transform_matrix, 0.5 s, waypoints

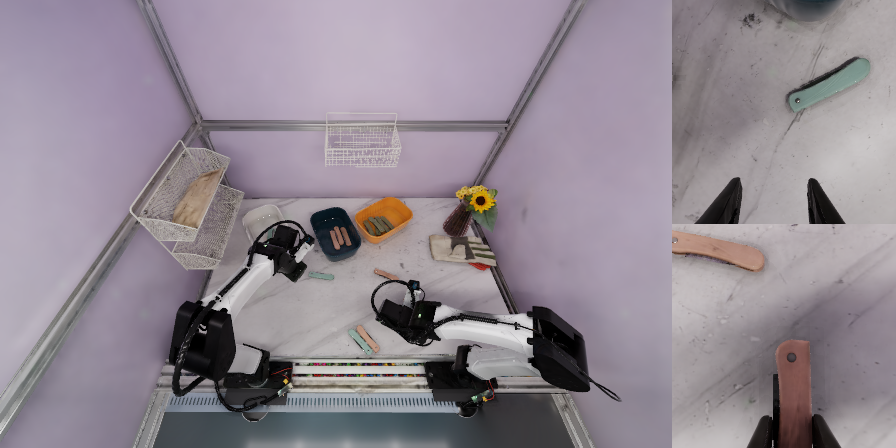R 169 -160 56, 51 -15 -84, -22 -97 3, 22. L 303 208 112, 34 -15 -93, -61 -79 -9, 42. Camera -120 68 885, 63 0 -78, 0 -100 0
right matrix: 0.828 -0.223 0.514 0.169 -0.171 -0.974 -0.148 -0.160 0.534 0.034 -0.845 0.056; gripper: 0.022
left matrix: 0.719 -0.605 0.342 0.303 -0.593 -0.791 -0.152 0.208 0.362 -0.094 -0.927 0.112; gripper: 0.042

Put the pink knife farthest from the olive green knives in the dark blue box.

right matrix: 0.830 -0.224 0.510 0.170 -0.180 -0.974 -0.135 -0.157 0.527 0.020 -0.849 0.064; gripper: 0.000
left matrix: 0.716 -0.609 0.340 0.303 -0.599 -0.787 -0.149 0.208 0.359 -0.097 -0.928 0.112
